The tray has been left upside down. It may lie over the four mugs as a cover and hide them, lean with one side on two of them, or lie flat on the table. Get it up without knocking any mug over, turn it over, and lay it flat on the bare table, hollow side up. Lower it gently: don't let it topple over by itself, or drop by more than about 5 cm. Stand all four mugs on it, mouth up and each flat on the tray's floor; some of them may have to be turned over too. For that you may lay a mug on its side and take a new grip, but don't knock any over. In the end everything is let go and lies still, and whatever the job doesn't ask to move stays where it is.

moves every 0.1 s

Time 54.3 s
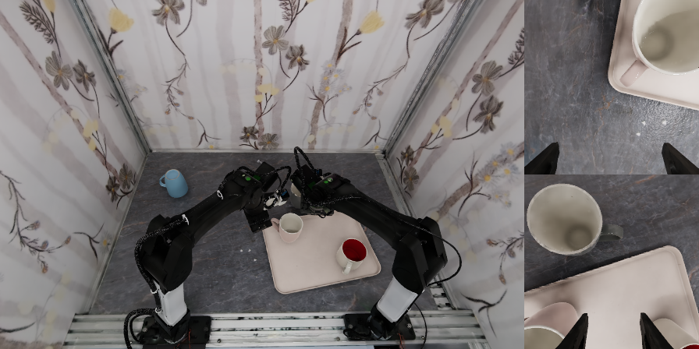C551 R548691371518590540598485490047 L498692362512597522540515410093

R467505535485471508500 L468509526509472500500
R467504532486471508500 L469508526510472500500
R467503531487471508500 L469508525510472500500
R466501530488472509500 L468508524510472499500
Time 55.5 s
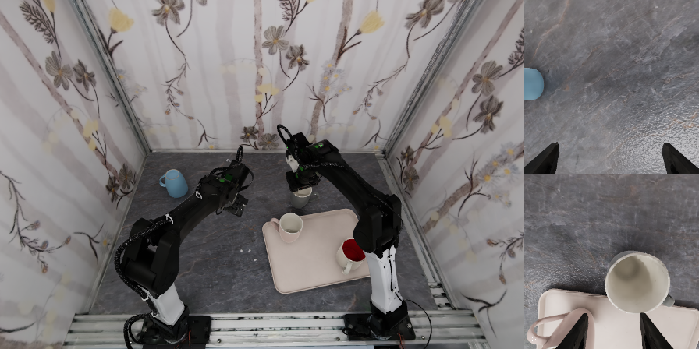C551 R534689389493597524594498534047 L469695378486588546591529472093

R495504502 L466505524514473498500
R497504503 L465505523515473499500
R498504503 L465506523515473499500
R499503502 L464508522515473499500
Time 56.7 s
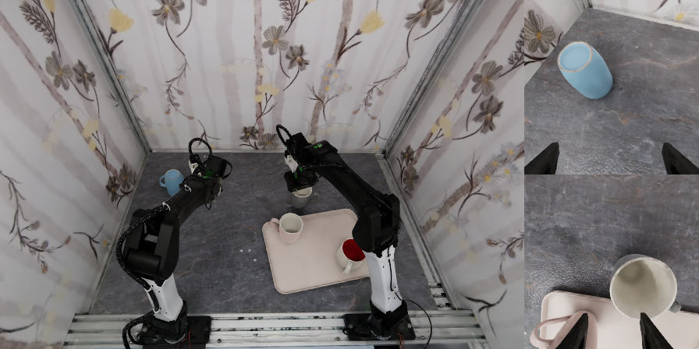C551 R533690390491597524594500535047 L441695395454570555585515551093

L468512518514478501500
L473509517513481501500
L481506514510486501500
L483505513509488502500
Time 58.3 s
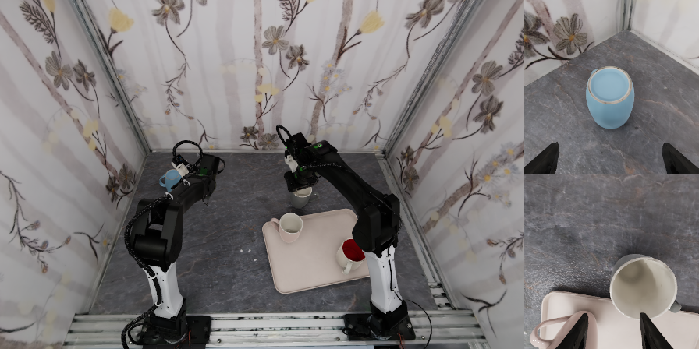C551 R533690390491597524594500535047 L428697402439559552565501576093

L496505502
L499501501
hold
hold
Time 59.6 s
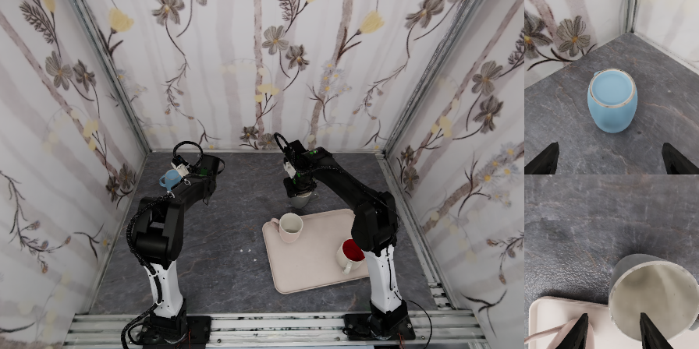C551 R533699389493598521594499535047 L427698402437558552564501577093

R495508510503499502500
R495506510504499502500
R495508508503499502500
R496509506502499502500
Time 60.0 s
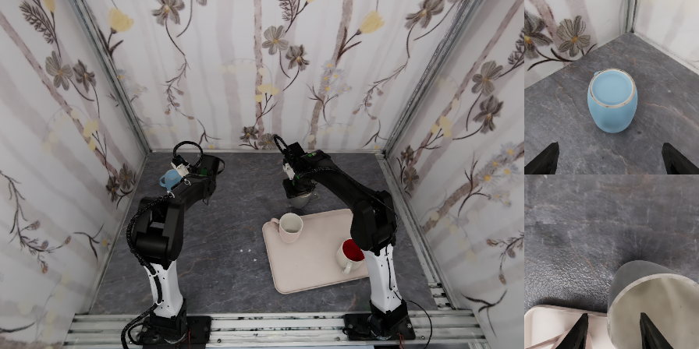C551 R533702391493597522594499534047 L427698402437558552564501577093

R496507507502499502500
R496507506502499501500
R496507506
R496506505
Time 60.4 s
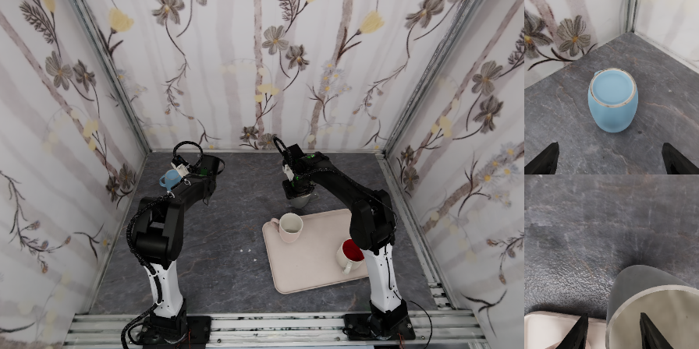C551 R533705392493597522594499534047 L427698402437558551564502577093

R496503504
R496501504
R497499503
R497499503
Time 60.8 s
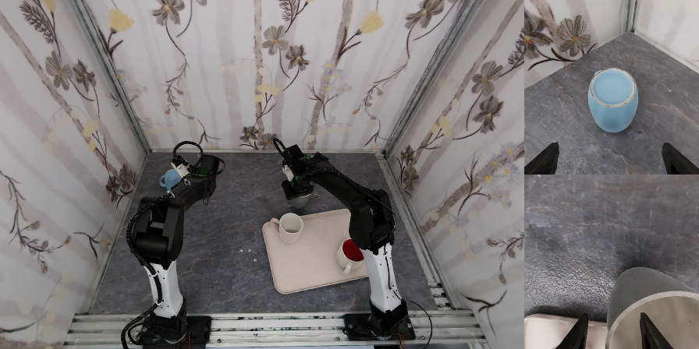C551 R532706392493597523594499534047 L427698402437558551564502577093

R497499502
R497499502
R497499502
R498499501
hold
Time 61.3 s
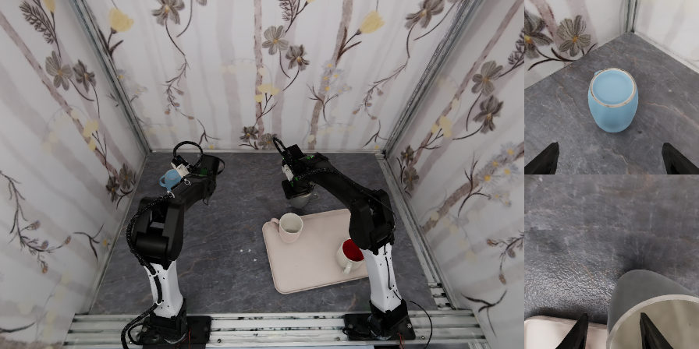C551 R532706393492597524594499534047 L427698402437558551564502577093

hold
hold
hold
R500500500500500500460
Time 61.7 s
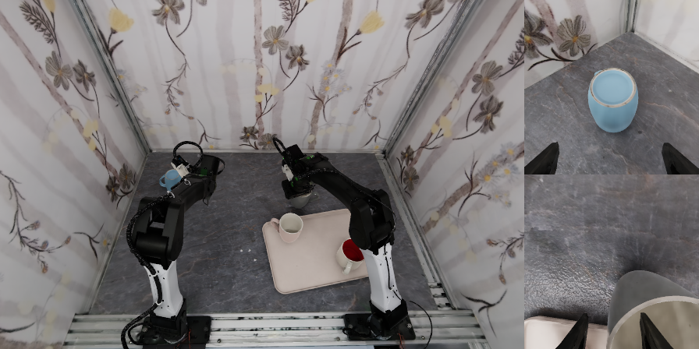C551 R532706393492597524594499535037 L427698402437558551564502577093

R500500500500500500460
R500500500500500501474
R501500499500500500493
R500500499500500500493
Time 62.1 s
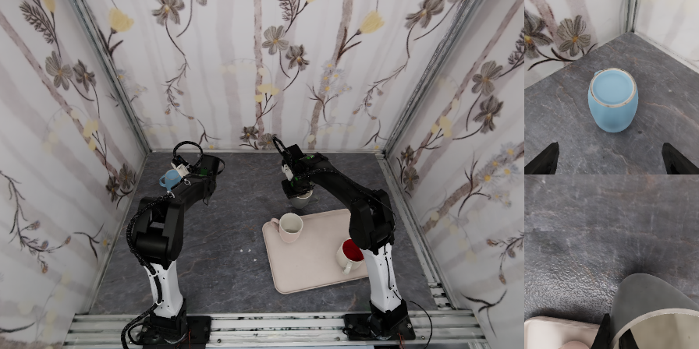C551 R532706393491597524594500535008 L427698402437558551564502577093

R501500499500500500493
R501493499 L497504504
R501485499 L494507507
R504476497 L489512512
R507467495501502500493 L483514516
R512461493502504500493 L479515520
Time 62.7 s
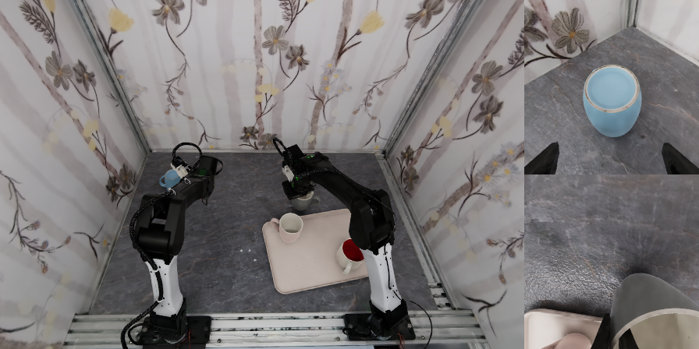C551 R533706390493598520594500535008 L424703404437559550563503577093

R516455492505507501493 L478514522
R523451489507510502493 L479513523503502500500
R530449484508514502493 L480513523503502500500
R535454481508516501493 L480512523503502500500
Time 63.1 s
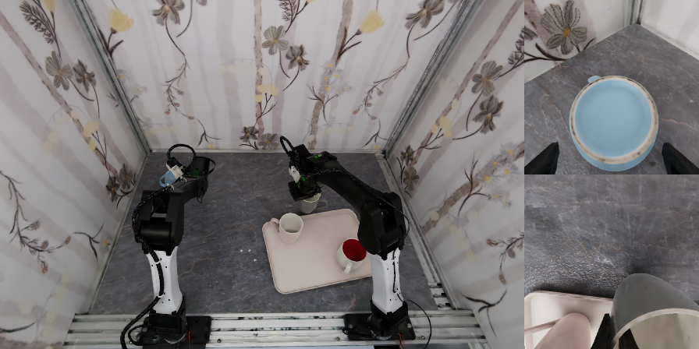C551 R539700385494598519596500529008 L418709410437560549563503578093

R537462481507518500493 L480512524503502500500
R537470481507518500493 L486507517503502500500
R536473483507519500493 L492501511503502500500
R536475484508518501493 L497496507502502501500
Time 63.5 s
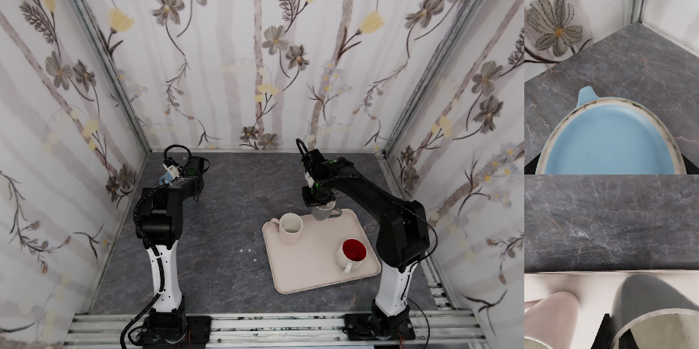C551 R548697376498598518599499516008 L414713413437560550563502577093

R535475486509517501493 L499495506
R534479487509516501493 L499496504
R532483488509514501493 L498497504
R527491492509512501493 L499498503
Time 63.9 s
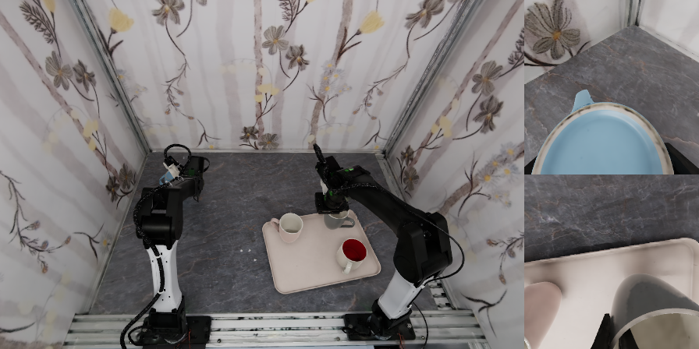C551 R560697367501598518600499501008 L414712415438559551565502576093

R523496496508510501494 L499498502
R514493503509507500493
R509494508509506500493
R505494510510504501494
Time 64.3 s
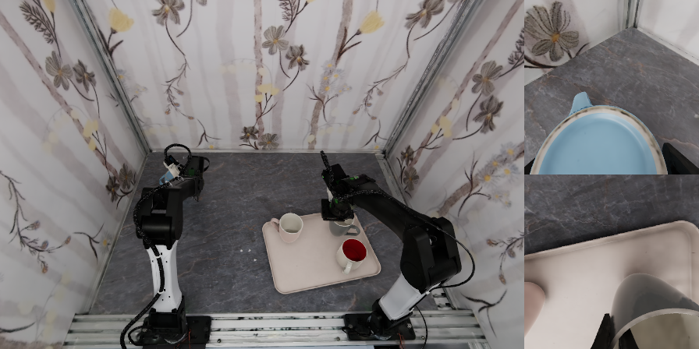C551 R564702364502598518600499496008 L414712415438559552565502576093

R505494510509504501493
R505491509509504500493
R504489511509504500494
R503489511509503500494
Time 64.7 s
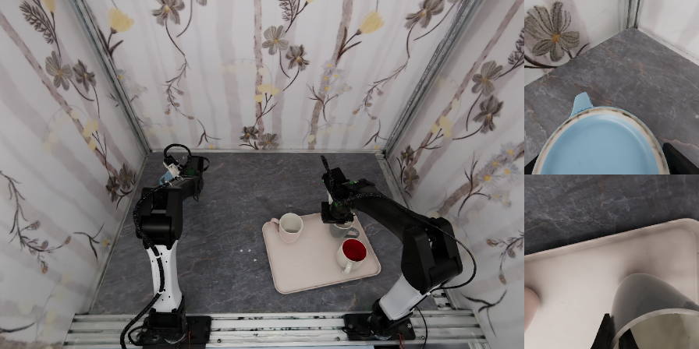C551 R564705364502598519600499495008 L414712415438559552565502576093

R503492511508503500494
R503495510507503500494
R503498511507503500494
R503498511507503500494
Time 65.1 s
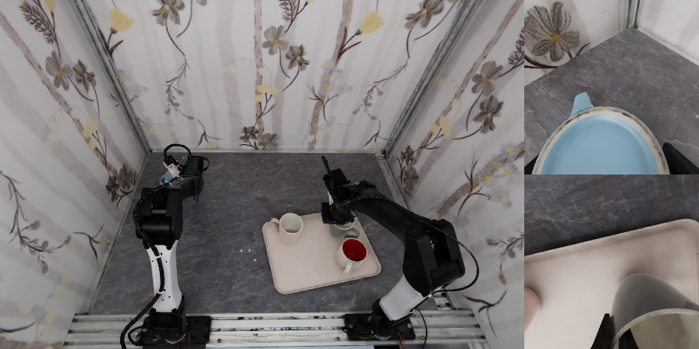C551 R564705364501598521600500495008 L414712415438559552565502576093

R503498511506503500494
R503498511506503499494
R503498511505503499494
R503498511505503499494
R503498511505503499494
R502498511505503499494
R502498511505503499494
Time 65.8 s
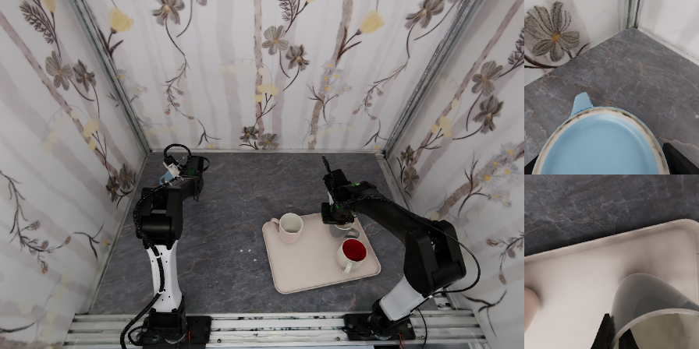C551 R564705364501598521600500495008 L414712415438559552565502576093

R502498511505503499494
R502498511505502499494
R502498511505502499494
R502498511505502499494
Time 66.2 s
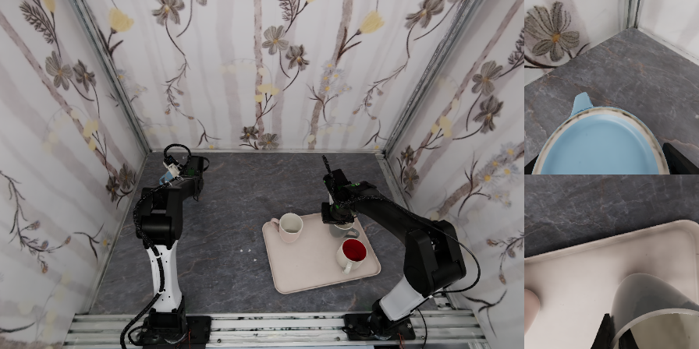C551 R564705364501598522600500494008 L414712415438559552565502576093

R502498510504502499494
R502498509504502499494
R502498509504502499494
R502499509504501499494
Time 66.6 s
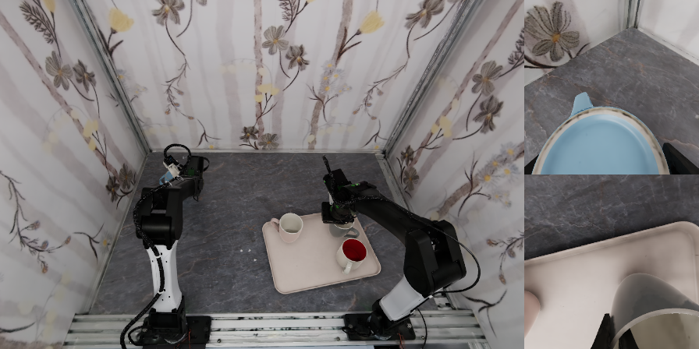C551 R565705365502597523600500493008 L414712415438559552565502576093

R502499508504501499494
R502499505
R501499502
hold
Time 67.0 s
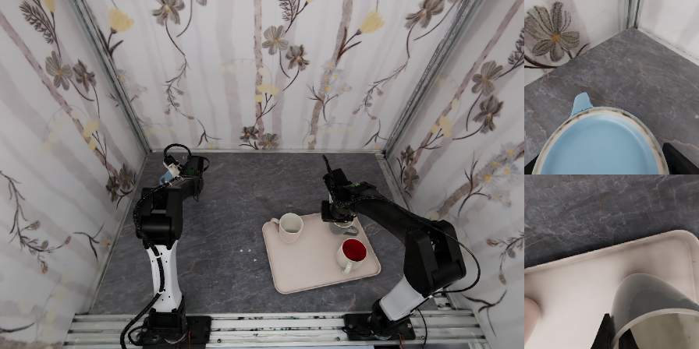C551 R565705367502596526600500493008 L414712415438559552565502576093

hold
R501499499499500500539 L500501499500500500460
R501499499499500500539 L500501500500500500460
R500500498498500500527 L500500500501500500460
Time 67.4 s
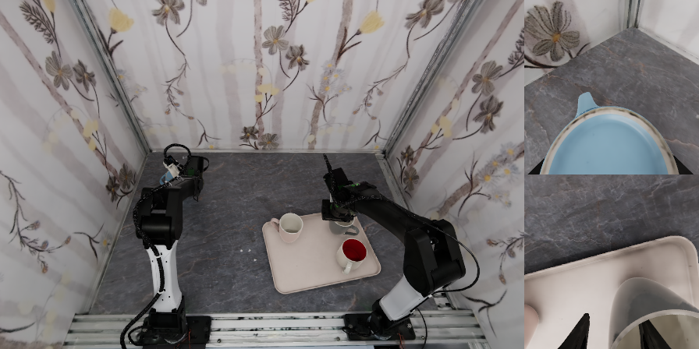C551 R566705368503596528600499492045 L413712415438559551565502576079

R498499493497499501500 L500500500501500500460
R497499493497499501500 L500500500501500500460
R498499493497499501500
R497491492497499501500 L500492500
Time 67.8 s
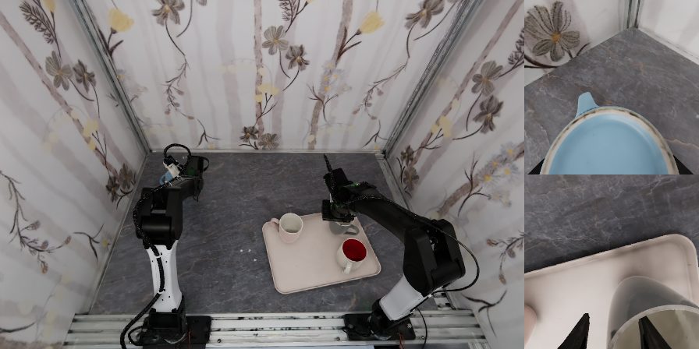C551 R566705367504596527600498491045 L413712415438559551565502576079

R497483492 L500483500
R495472492500498502500 L503473498501500498490
R493463492502498503500 L505462496501501496490
R487459490505495505500 L511456491502503492490
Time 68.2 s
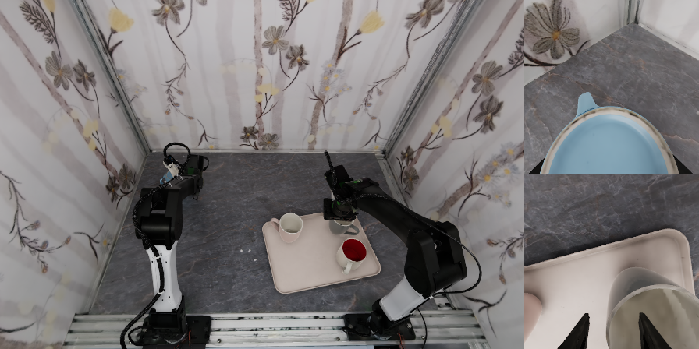C551 R565700366503597525600499492045 L414711414440562550566503575079

R482458489508493507500 L517450488505504489490
R475463488510490509500 L524448486508504484490
R470468489512488510500 L530453482509505480490
R464474491514485512500 L536464476507505476490
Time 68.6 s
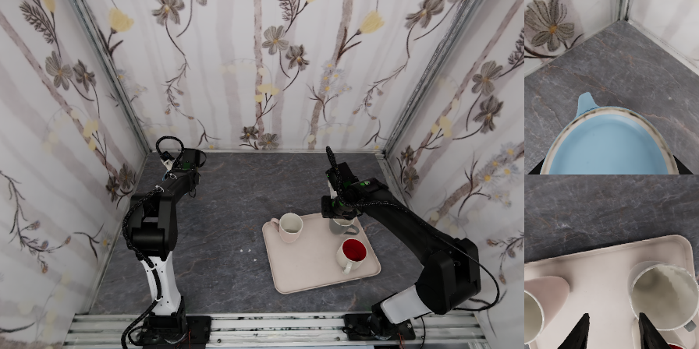C551 R559689363493594535600507501045 L420701409452570554568491573079

R461479492515483513500 L539474472505506473490
R460482494517482515500 L541479471503506472490
R459481497518482516500 L544478471503506471490
R458480499519481517500 L545476473503505471490
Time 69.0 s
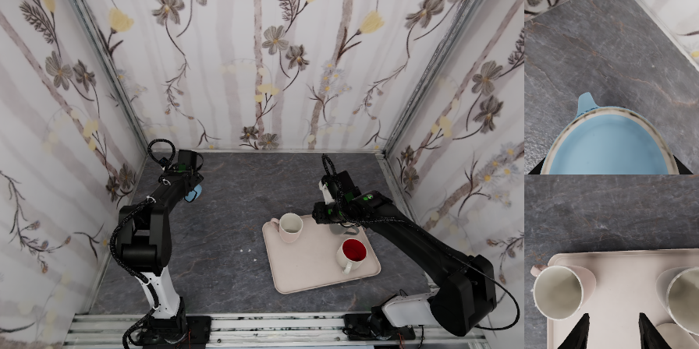C551 R549686359477587543597517518045 L430699400474580554566474570079

R457478501520481517500 L546474473503505470490
R456478501521481518500 L547475473502505470490
R457477500521481518500 L547476472501504470490
R457476500522481519500 L547477471499504470490
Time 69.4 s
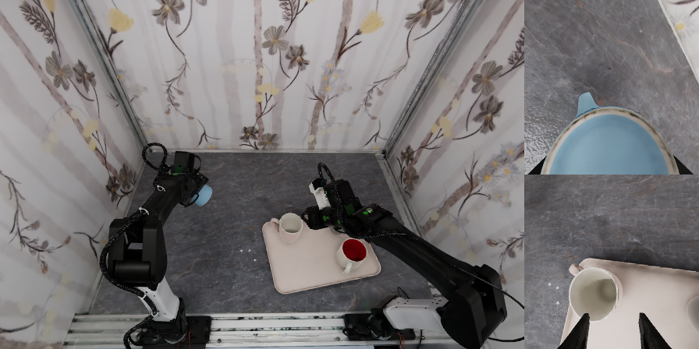C551 R540685358461578549591525534045 L439696393496585553560460569079

R458474501522480519500 L547477470498504469490
R459474501523480520500 L547476470497504469490
R460472500523480520500 L547476469497504469490
R461471498524479520500 L548476469496505469490
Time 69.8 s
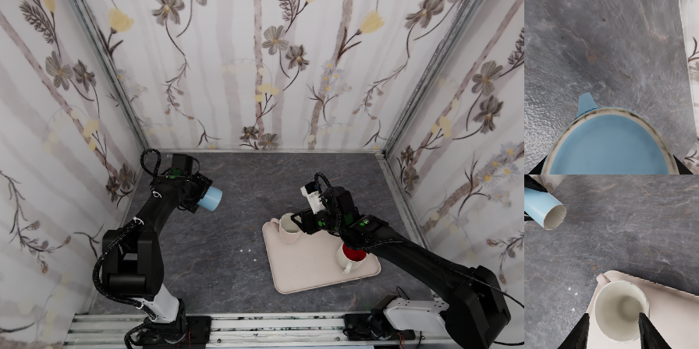C551 R530684357443564551580531551045 L450693385519586548548449571079

R462468497524479520500 L548476469495505469490
R463466496524478520500 L549475469494506469490
R464466494524478520500 L549475468493506469490
R465468493524478519500 L548475467492507469490
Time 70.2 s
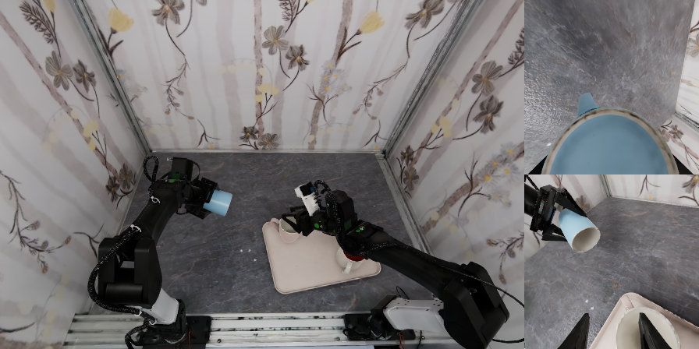C551 R521680356424543548563532571045 L462690376544580539534444576079

R467470491524477518500 L548474466491507469490
R475473492519483515500 L548473465490508469490
R484475493515488511500 L548473464489508469490
R491479493511492508500 L538475472492507476490
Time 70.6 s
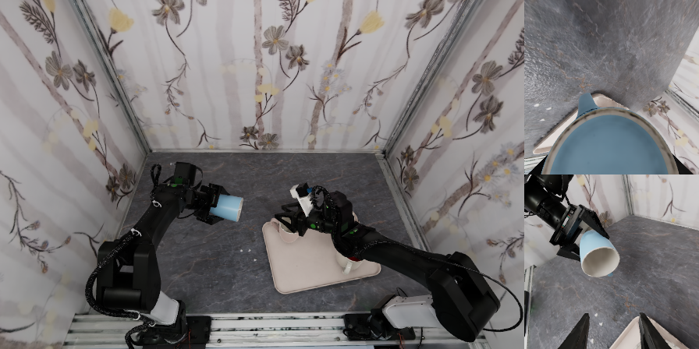C551 R515676356414529542549529582045 L473688368564572529523447581079

R494484494509494505500 L534475474493508477490
R495488494507496504500 L531474476494508479490
R496491495506497503500 L531476475493508479490
R497492496504497503500 L527477478495507483490
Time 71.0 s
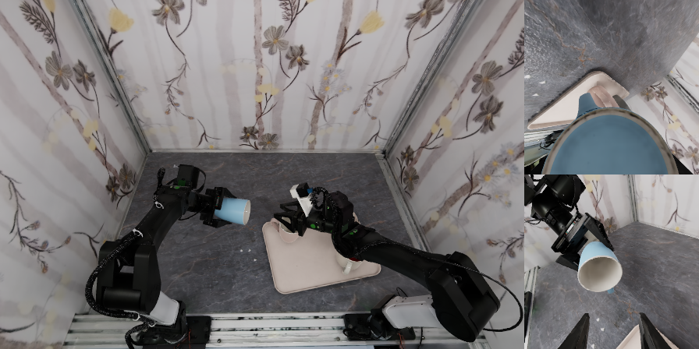C551 R514674355412525540546526585045 L479686363574565521519451585079

R498494497503498502500 L524478480496507484490
R499495498 L522478482497506485490
R500498499 L521478482497506485490
L520479482498507485490
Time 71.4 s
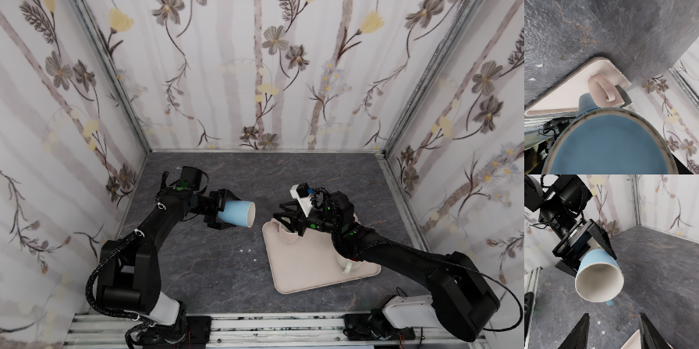C551 R513673355411523539545525586045 L483685361578560516517455588079

L519478484499507486490
L519478484499507486490
L519478484498507486490
L517479484498506487490
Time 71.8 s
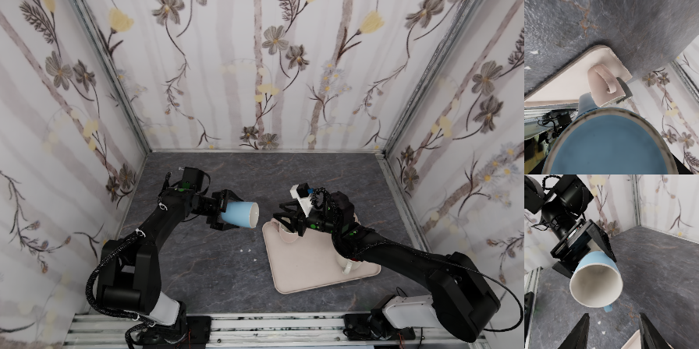C551 R513672354411522539544525586045 L485684359582556512517456588079

L514481486499505489490
L512482488500505490490
L511482489501505491490
L510482489502505491490
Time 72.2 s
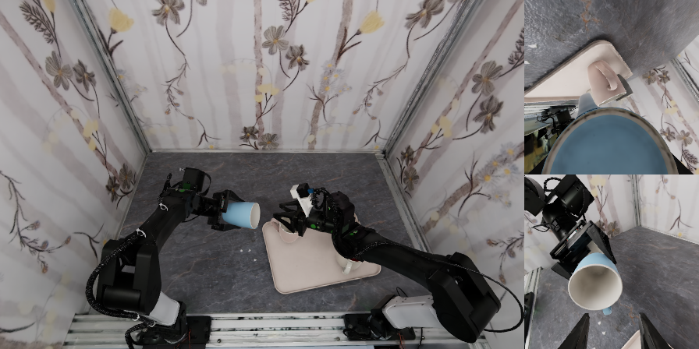C551 R513672354411522539544525586045 L486684358583554511516457589079

L510482489501505491490
L509483490501504492490
L507486493501503494490
L504491495501502496490
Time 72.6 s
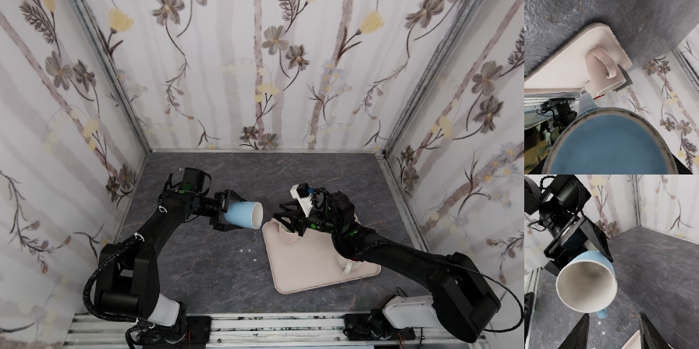C551 R513672354411522539544525586045 L488680356586550510516455588079

L502497498
hold
hold
hold
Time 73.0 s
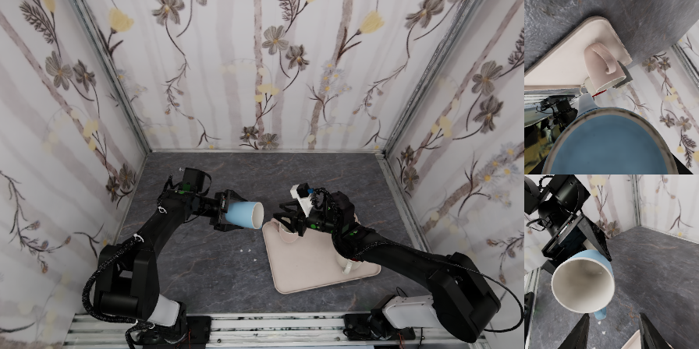C551 R513672354411523539544525586045 L489679356587548509516455588079

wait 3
R495502502500499500500
R490504505500498501500
R481507508500497502500
R473509513500496503500
R477500512502497504500
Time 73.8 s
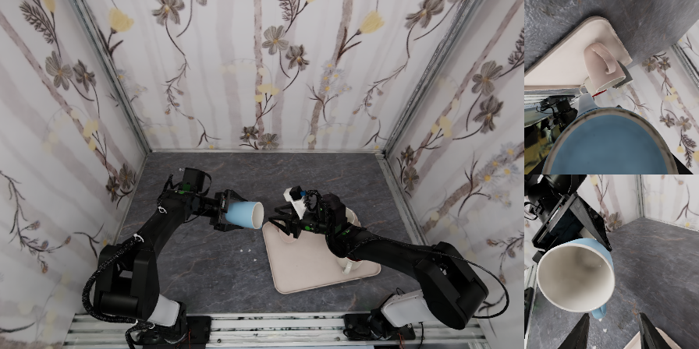C551 R509680355411527536543528586045 L489679356587548509516455588079

R477490513504498505500
R478484513505499506500
R476486514504499505500
R482491513503499504500
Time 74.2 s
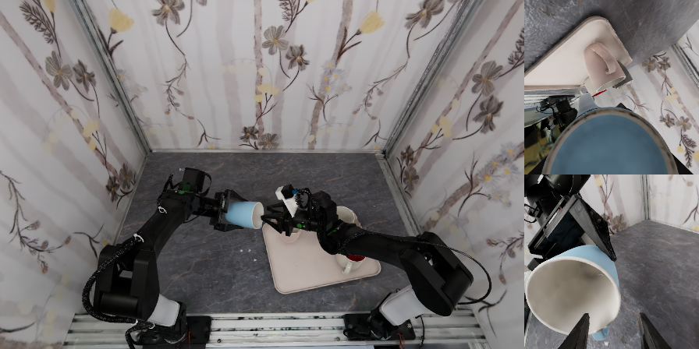C551 R503679357409524534540527588045 L489679356587548509516455588079

R485492512503500504500
R487492511503501504500
R486492511503501504500
R486491511502501503500
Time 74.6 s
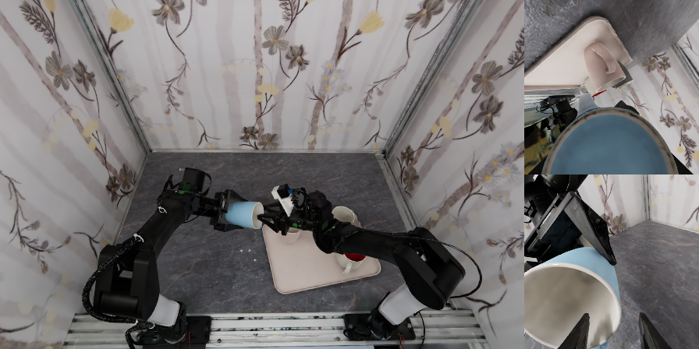C551 R500680358409524534540527588045 L489679356587548509516455588079

R486491512502501503500
R486492511502500503500
R488494510502500503500
R491495509502500503500
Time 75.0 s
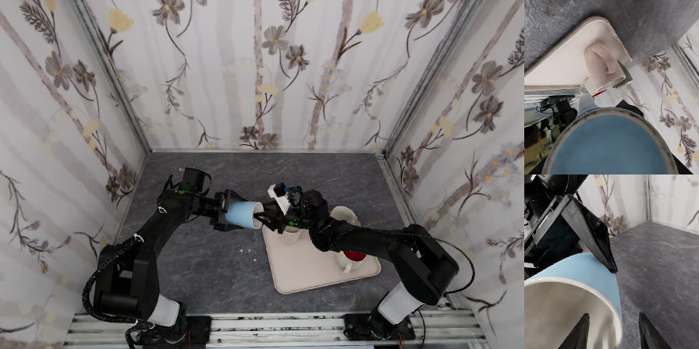C551 R498680359409524533539527588045 L489679356587548509516455588079

R493493508502501503500
R494491508502501503500
R494490507502501503500
R494491507502500503500
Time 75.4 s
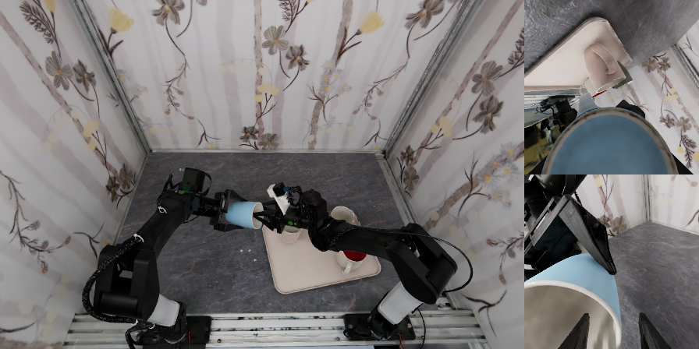C551 R497680360409523534540527588045 L489679356587548509516455588079

R495492506502500503500
R497496504
hold
hold
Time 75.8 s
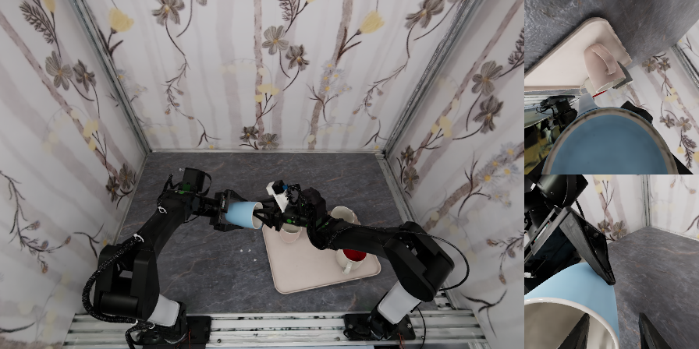C551 R496678361408521535539527588045 L489679356587548509516455588079

hold
hold
hold
hold
R501501500500500499460
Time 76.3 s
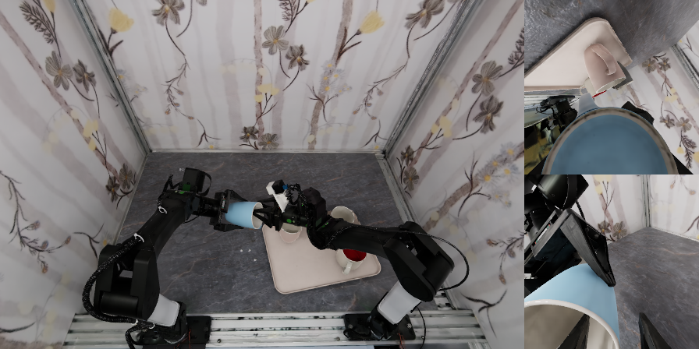C551 R496678361408520535539527588035 L489679356587548509516455588079

R501501500500500499460
R501501500500500499476
R500502498501499499493 L499500498
R499502496502497498494 L499500496497500499490
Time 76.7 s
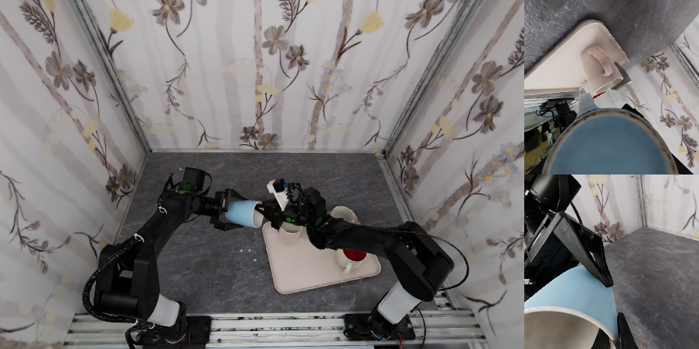C551 R496678362409520537542530586008 L489679357587548510516452586079

R499503495503497498494 L499501496496500499490
R499502495503497498494 L500501495496500499490
R499502495503497498494 L500500495497501499490
R500502496503497498494 L500500496497501499490
R500502496503497498494 L500500496
R500502496503497498494 L501500496
R500502496502497498494 L501500496
R500502496502497499494 L501500496
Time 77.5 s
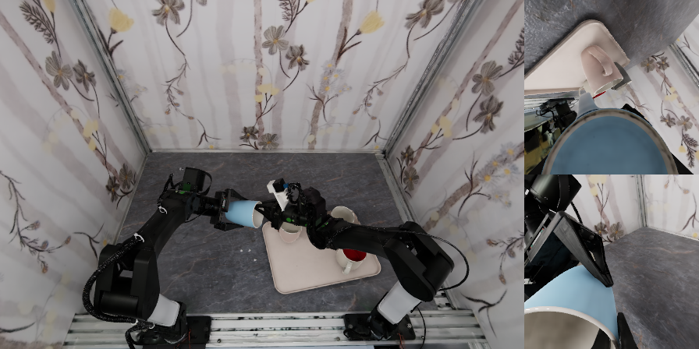C551 R496678362409521537542529586008 L489679357587548510516452586079

R500502496502497499494 L500500496
R499501495502497499494 L500499496
R499501496502498499494 L500499497
R500501497 L501499497
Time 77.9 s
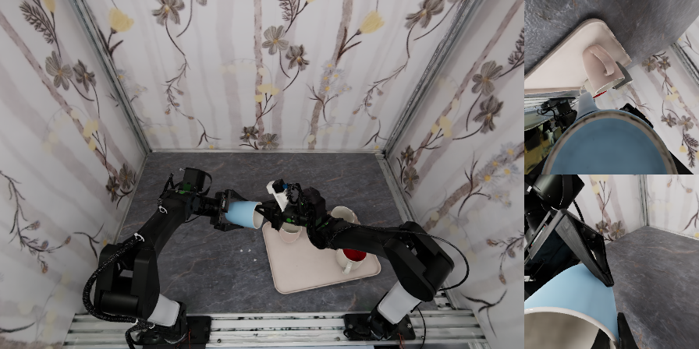C551 R496678361409521536541528587008 L489679356587548509517453586079

L501499498
hold
hold
hold
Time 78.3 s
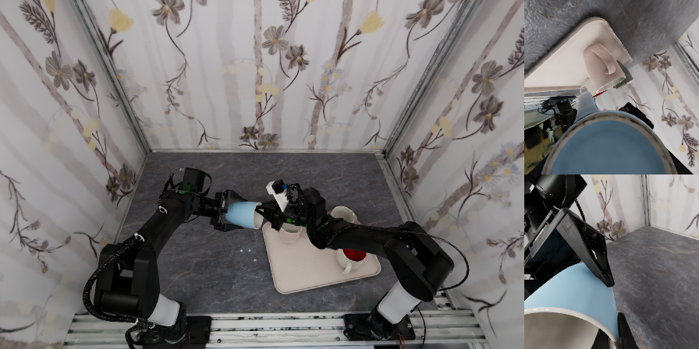C551 R496678361409521535540527588008 L489679356588548509517453587079

hold
hold
hold
L500499501500499500516
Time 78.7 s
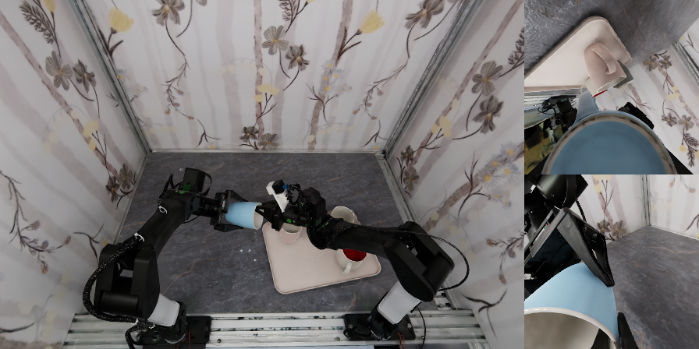C551 R496678361409521535539527588008 L489679356588548508517454587080

L500499502500499501516
L500499502500499501514
R499491507493504505495 L498500510508499503500
R497482510492506508495 L498500514511499503500
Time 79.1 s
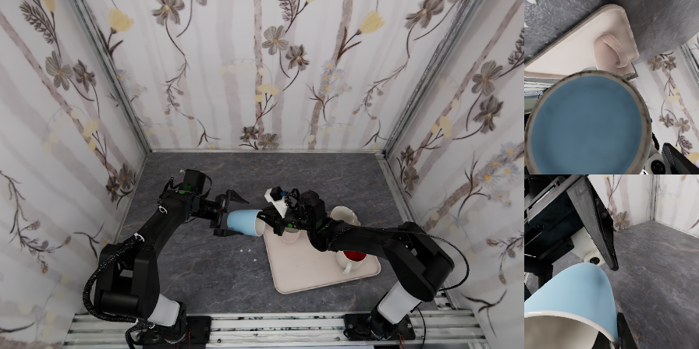C551 R497683358409526531536517592007 L489679352589546503516463592093

R497481510492506509495 L498500514511499503500
R503485510491506508495 L498500513511499503500
R509489509491506508495 L498501511509499503500
R516494503489506504495 L493498508508499503500
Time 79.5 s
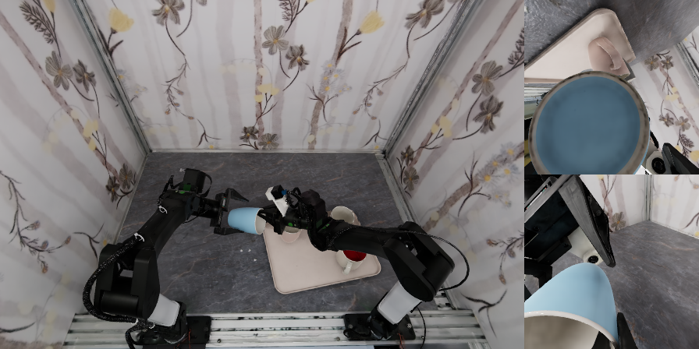C551 R498683360410526534539519590007 L489679355588547506516458589093

R522498495486505500495 L489495504505500502500
R527502487482506495495 L481490499
R530508480479507490495 L474487495
R530514475477507485495 L470487489497500500500
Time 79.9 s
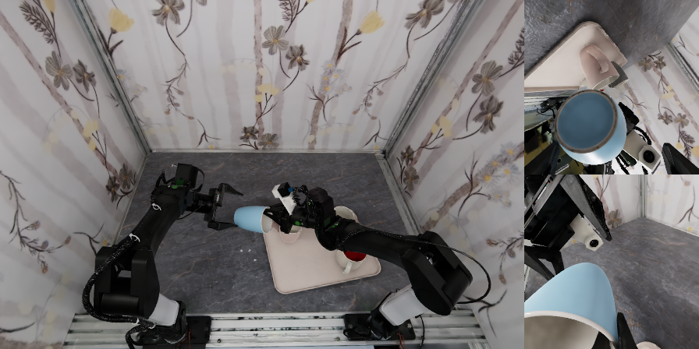C551 R504679358412531536543521588007 L483675358587548512516450585093

R531520474475508481495 L470487484495501499500
R533521475475509478495 L471487480493502498500
R532516475477509476495 L472485479492503497500
R532509474479508476495 L483491480491504496500
